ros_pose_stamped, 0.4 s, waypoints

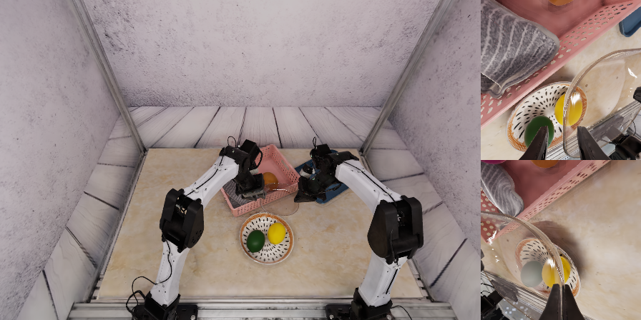R 357 -148 144, 1 45 -89, -9 -89 -45, 2. L 364 -1 149, -5 -46 -89, -5 -88 46, 28. Camera -130 72 907, 67 0 -74, 0 -100 0
right_pose: {position: {x: 0.3565, y: -0.1481, z: 0.1443}, orientation: {x: -0.972, y: 0.046, z: 0.006, w: 0.229}}
right_gripper: {position: 0.0024}
left_pose: {position: {x: 0.3645, y: -0.0006, z: 0.1492}, orientation: {x: 0.970, y: -0.029, z: -0.018, w: 0.239}}
left_gripper: {position: 0.0277}

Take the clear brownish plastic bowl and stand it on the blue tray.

right_pose: {position: {x: 0.3585, y: -0.1459, z: 0.1507}, orientation: {x: -0.969, y: 0.040, z: -0.001, w: 0.242}}
right_gripper: {position: 0.0000}
left_pose: {position: {x: 0.3537, y: 0.0431, z: 0.1874}, orientation: {x: 0.970, y: -0.030, z: -0.018, w: 0.240}}
left_gripper: {position: 0.0276}
